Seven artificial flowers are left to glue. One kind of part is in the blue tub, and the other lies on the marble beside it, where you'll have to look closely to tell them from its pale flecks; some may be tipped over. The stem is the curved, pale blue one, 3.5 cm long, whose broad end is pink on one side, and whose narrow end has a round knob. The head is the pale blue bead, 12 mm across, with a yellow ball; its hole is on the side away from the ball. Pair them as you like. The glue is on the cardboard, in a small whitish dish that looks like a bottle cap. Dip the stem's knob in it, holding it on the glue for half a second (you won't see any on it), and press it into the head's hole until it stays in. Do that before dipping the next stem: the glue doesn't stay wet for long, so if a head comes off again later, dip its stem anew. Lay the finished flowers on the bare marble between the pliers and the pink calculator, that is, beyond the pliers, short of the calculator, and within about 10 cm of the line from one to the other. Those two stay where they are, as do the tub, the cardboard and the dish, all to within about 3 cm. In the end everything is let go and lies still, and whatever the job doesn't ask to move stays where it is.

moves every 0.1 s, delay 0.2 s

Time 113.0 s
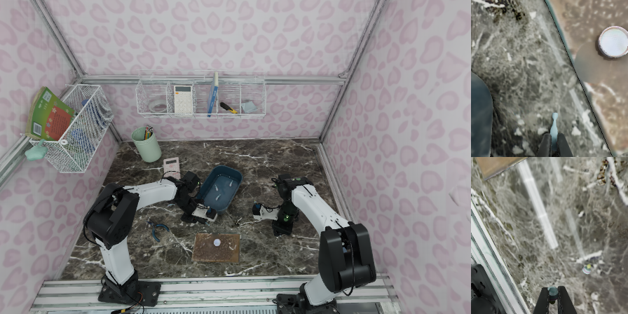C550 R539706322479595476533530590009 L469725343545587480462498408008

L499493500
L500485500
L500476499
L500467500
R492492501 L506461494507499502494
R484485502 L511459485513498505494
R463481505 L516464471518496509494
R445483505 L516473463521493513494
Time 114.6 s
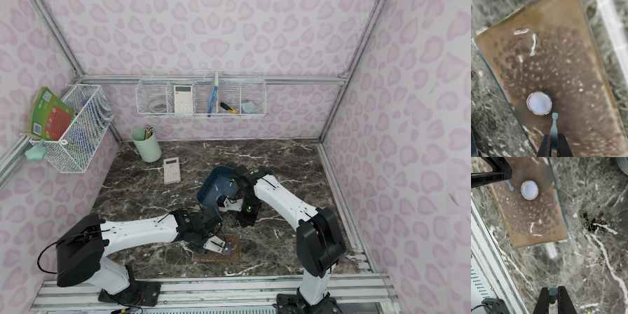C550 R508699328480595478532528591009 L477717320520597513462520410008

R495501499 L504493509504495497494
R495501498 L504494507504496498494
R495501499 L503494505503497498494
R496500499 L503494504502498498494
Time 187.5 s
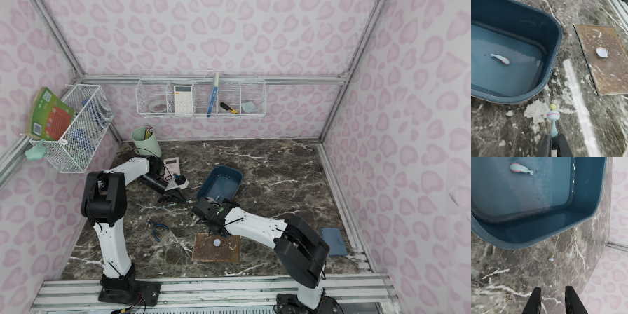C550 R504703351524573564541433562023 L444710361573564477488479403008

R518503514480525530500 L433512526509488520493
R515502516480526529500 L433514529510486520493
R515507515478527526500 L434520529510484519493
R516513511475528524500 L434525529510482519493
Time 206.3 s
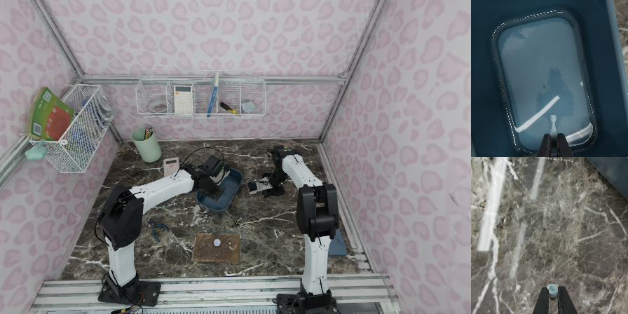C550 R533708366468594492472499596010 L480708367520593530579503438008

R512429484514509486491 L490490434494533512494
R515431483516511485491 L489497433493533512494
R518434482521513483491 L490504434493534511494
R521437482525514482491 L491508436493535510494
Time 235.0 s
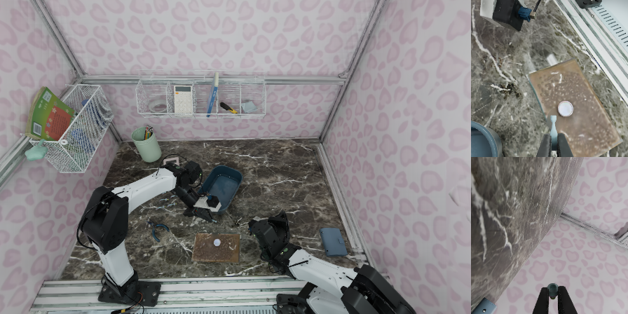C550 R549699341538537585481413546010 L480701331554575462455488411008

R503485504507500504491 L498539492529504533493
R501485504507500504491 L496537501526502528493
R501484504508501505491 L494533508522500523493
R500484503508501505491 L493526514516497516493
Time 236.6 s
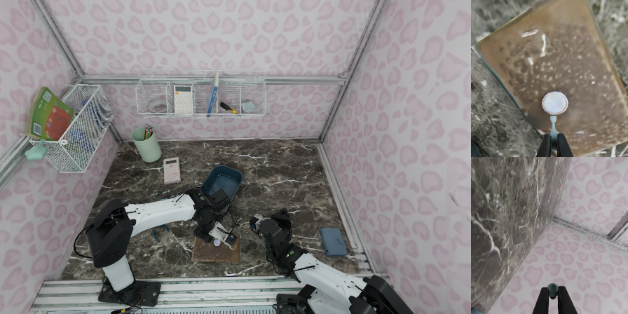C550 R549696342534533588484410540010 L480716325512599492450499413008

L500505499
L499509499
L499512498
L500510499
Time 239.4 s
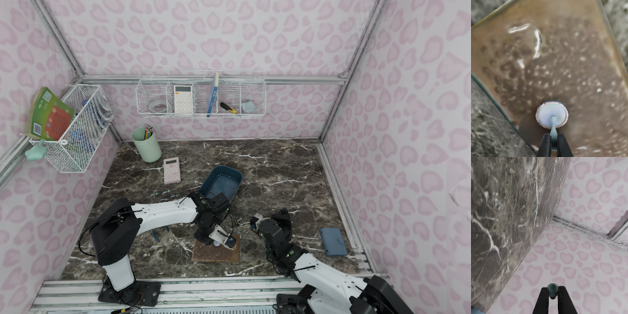C550 R549695342535533588483410540010 L479721324511599491450497413008

R489500500 L492461518486493478493
R477501499 L491461525484492473493
R461502497 L494465526482494470493
R452505495 L498466526482496468493
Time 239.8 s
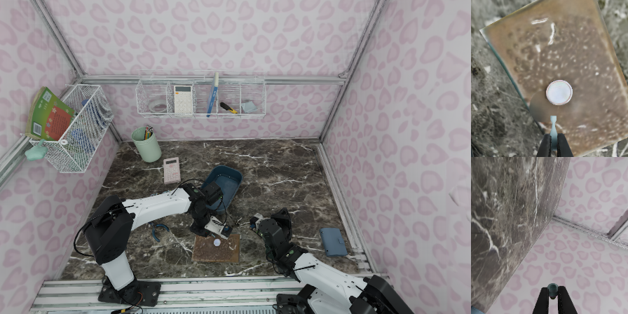C550 R548695342535533588484410540010 L476716329522596482457493410008

R450505493500503500491 L502469525480497467493
R453506492501505500491 L503474523478497467493
R455507491501506499491 L507473518477497467493
R457508491501506498491 L511470515476497467493
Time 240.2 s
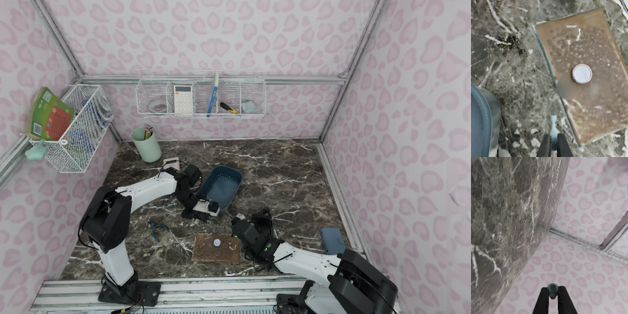C550 R527694343531533589484410539010 L471712341552579467466484407008

R458508491500505497491 L515468507482499473493
R459508491500504496491 L516469500487499479493
R460509492500503495491 L513470495492500486493
R460510493500503494491 L510473496494499489493
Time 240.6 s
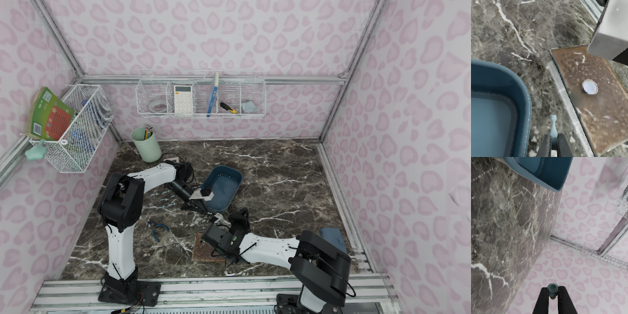C550 R507695342532534588488409539010 L473711346570556457465474410008

R460511495500503494491 L508478498496499492493
R459511497500502493491 L507482498496500494493
R472510497500502492491 L505484499497500495493
R485509497500501492491 L504485499498500496493
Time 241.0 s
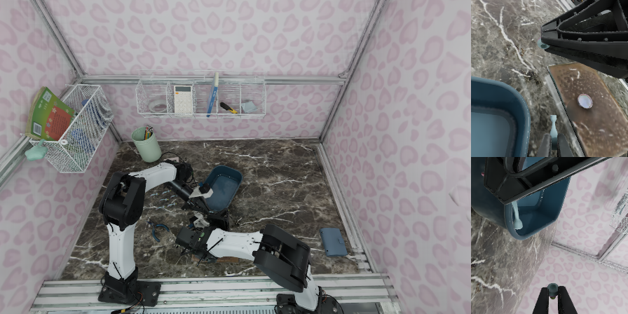C550 R489697343533534588491408539010 L475708346574550455464474411008

R500507496499501491491 L504485499499500497493
R505506495500500491491 L503484499499500497493
R505506495500499492491 L503486499
R504507496500499492491 L502489499
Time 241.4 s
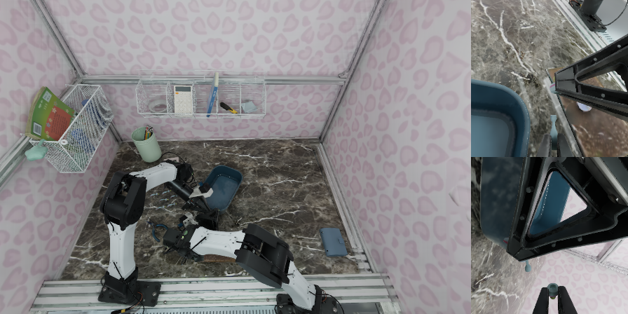C550 R484697343534534587491408539010 L476707346575548455464473411008

R504507496500499492491 L501493499
R504507496500499492491 L500494499
R504507496499499493491 L500496500
R503506496499499495491 L500497501
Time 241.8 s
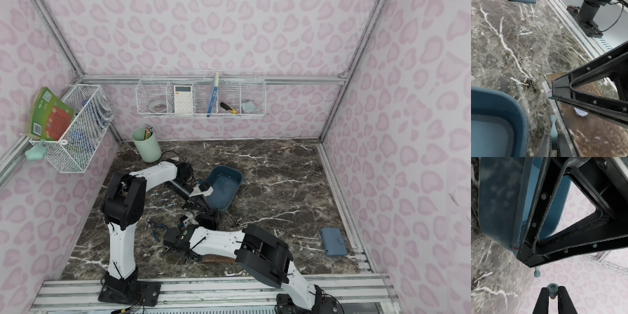C550 R485698343535533588489409539010 L476705345576546454463472411008

R503503498500500497491 L500497501
R503503499 L500497501
R502502500 L500498501
hold
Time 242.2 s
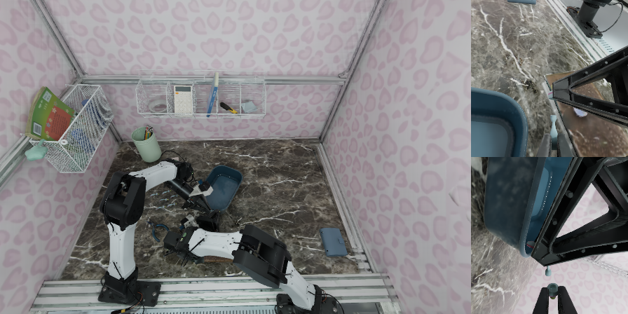C550 R485699342536532588485409539010 L476704345576546454463472411008

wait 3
R498500501
R495499502
R495499502
R495498502
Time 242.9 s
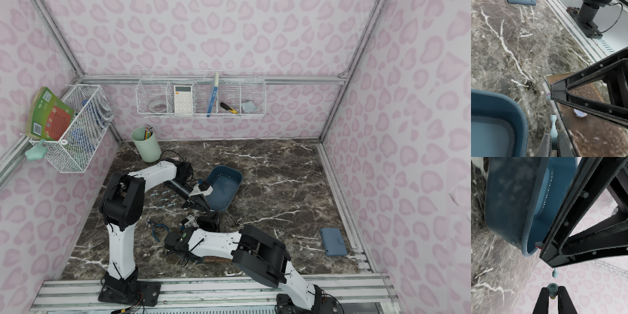C550 R485699342536531588484409539010 L476704345576546454463473411008

R496496502
R496495502
R496495502
R496495502
R496496502
R497497501
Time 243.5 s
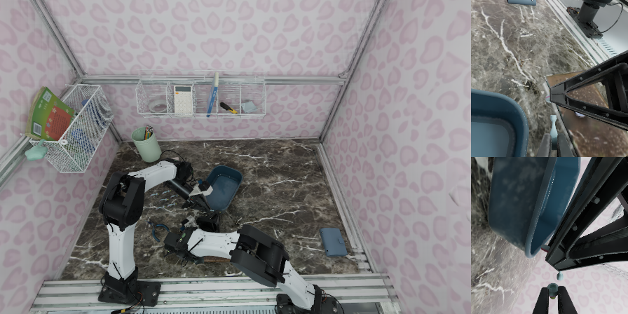C550 R485700342536531588483410539010 L476704345576546454463473411008

hold
hold
hold
hold
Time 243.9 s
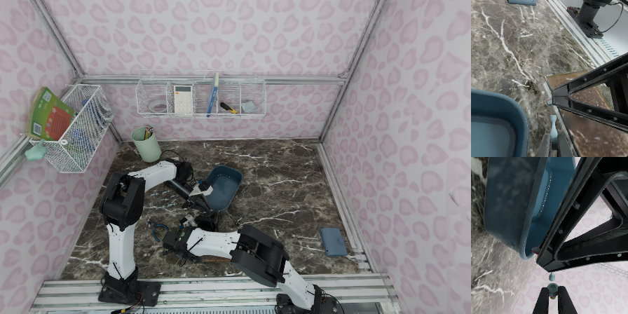C550 R484699343536532588485409539010 L476704345576546454463473411008

R498501501
R496501502
R495502502
R495503502
R495502502 L501500499
R495501501 L501499499
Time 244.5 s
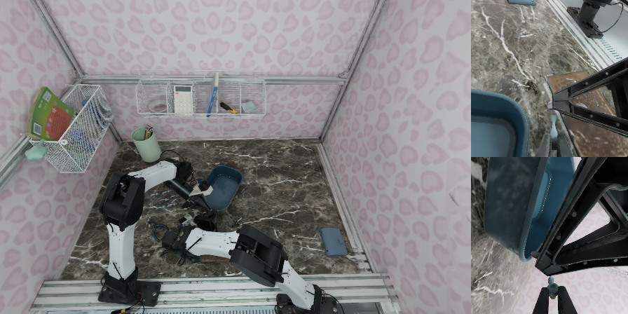C550 R483699343536531588485409539010 L476704345576546455463473411008

R494501501500499503491 L504497498499500498493
R491502501501499505491 L507494497499500497493
R484503500501499509491 L513488495498501494493
R478504499502498512491 L518482493497501491493
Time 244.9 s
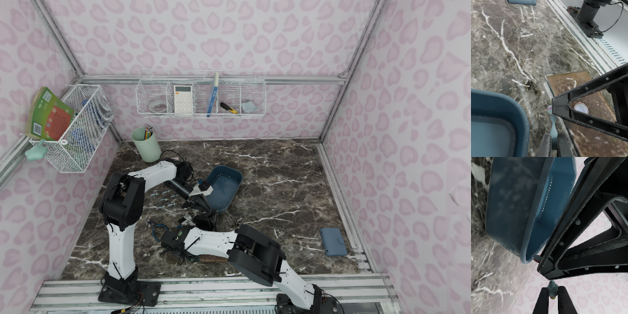C550 R482699343536531588483410539010 L476704346576546455463473411008

R472504498502497516491 L523476491496501487493
R467505497502497520491 L526472490495500485493
R467505497502497520491 L525472490496500485493
R468505498502497519491 L525473490495500485493
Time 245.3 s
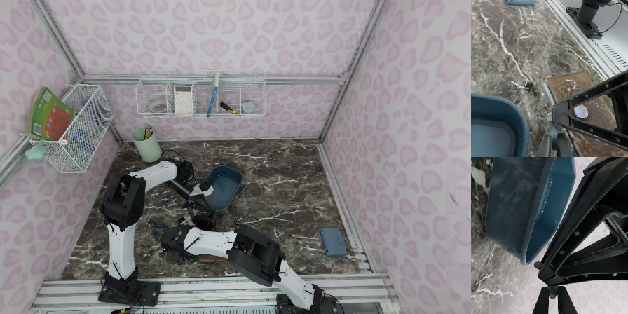C550 R482699343536531588484409539010 L477703345576546454462474411008

R476504498502498515491 L518480493497500489493
R485503499501499510491 L511488496498500493493
R493501500500499505491 L505495498499499497493
R501500500500500500491 L498502501500499501493
L498502500
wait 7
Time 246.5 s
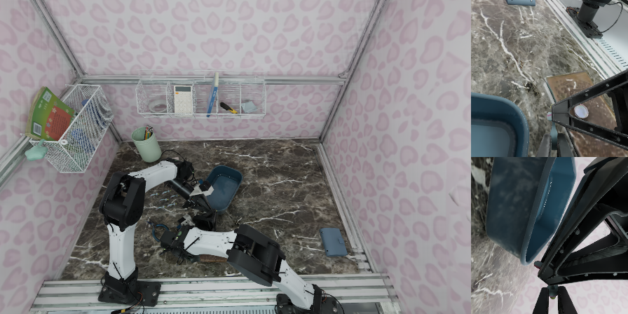C550 R482699343536531588483410539010 L477703345576546454462474411008

hold
hold
hold
hold
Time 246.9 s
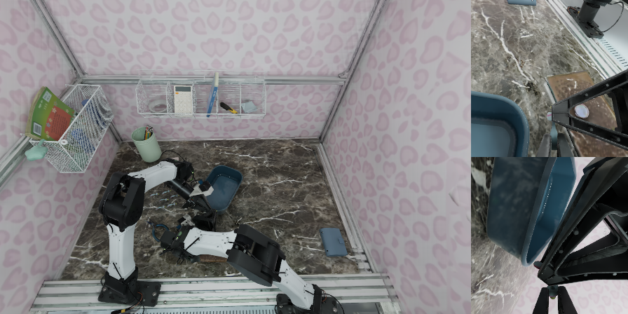C550 R482700344536531588484409539010 L477704345576547455463474411008

R501499500 L499501500
R502498500499500499491 L498502500500500501493
R503498500 L498502501
R504497500499500498491 L498503500499500502493
R504497500 L498503500
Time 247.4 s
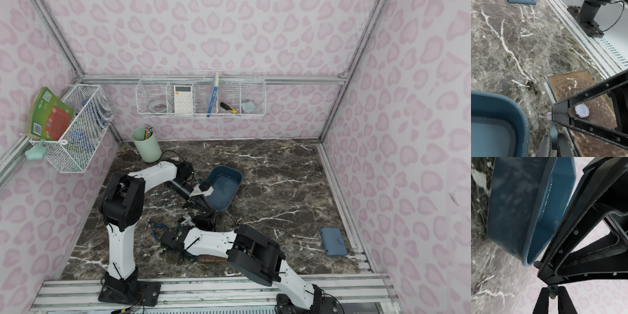C550 R482700344536531588484409539010 L477704345576547455463474411008

R504497500 L498502500
R504497500 L499502500
R504497500 L499502499
R504497500 L499502499
R504497500 L499502500
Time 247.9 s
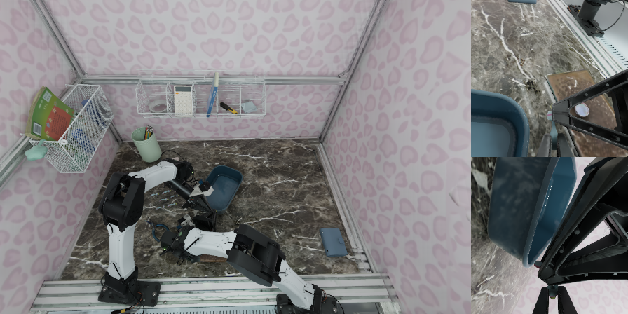C550 R482700344536531588484409539010 L477704345576547455463474411008

R504497500 L499502499
R503497500 L499502499
R502497500
R502497500
R501497500 L499502499
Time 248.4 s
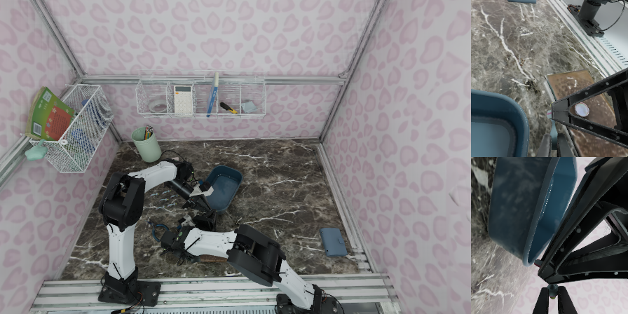C550 R482700343536532588483410539010 L477704345576547455463474411008

R501497500
R501497500
R501498500
R500498500
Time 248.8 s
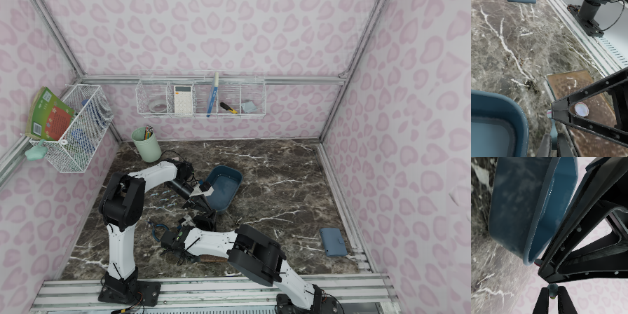C550 R482700343536532588483410540010 L477704345575547455463474411008

R499499501
R498499501
R498499502
R497499501
